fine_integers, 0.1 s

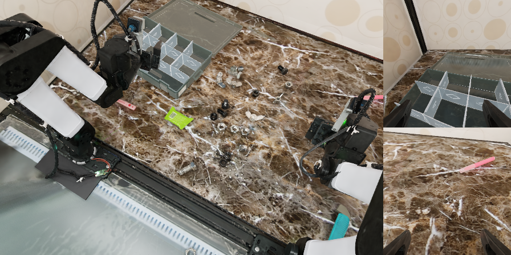R 385 -286 55, 84 -2 -54, 1 -100 7, 86. L 359 314 116, 96 23 -17, 21 -97 -12, 88. Camera -93 -93 696, 40 22 -89, 48 -88 0
38493,-28579,5519,27076,709,14850,8582,35906,31411,11631,-22431,-1273,-18551,8804

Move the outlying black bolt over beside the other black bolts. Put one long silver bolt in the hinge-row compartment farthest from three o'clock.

42829,-23590,6952,27748,4468,12641,6415,31043,26878,11276,-23866,-466,-16384,7210
